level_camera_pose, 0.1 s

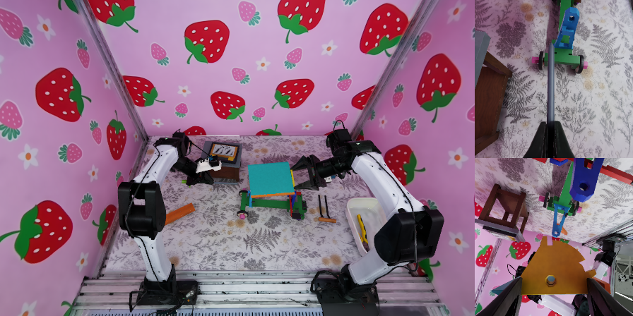R 202 646 439, -76 64 10, 7 22 -97, 67. L -113 728 481, 64 77 -4, -1 -4 -100, 7. Camera 885, -1 77 64, 100 1 0
R551661360424564510507522403067 L472682370564577496499496400007

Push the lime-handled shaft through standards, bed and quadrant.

R552666358420560504496501400027 L475682365568573495492500400000
